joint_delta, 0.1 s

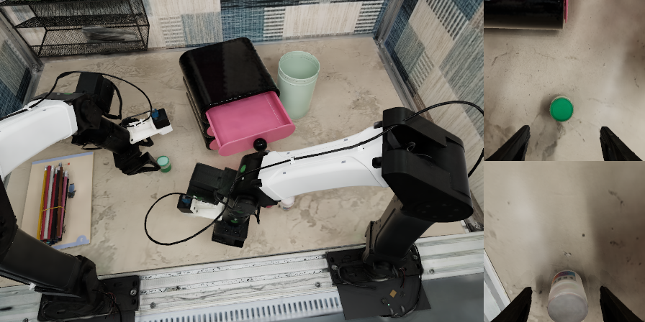R joints 69 97 57 -37 -1 -6, 117 7 27, 5 21 -98, 96 -26 0, 70. L joints -11 89 58 -44 26 61, 293 170 81, 11 -48 -87, -97 -25 2, 70. Camera -123 0 714, 51 -6 -86, -12 -99 0

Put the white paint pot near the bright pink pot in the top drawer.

R501502496513503501486 L500500500500500499501
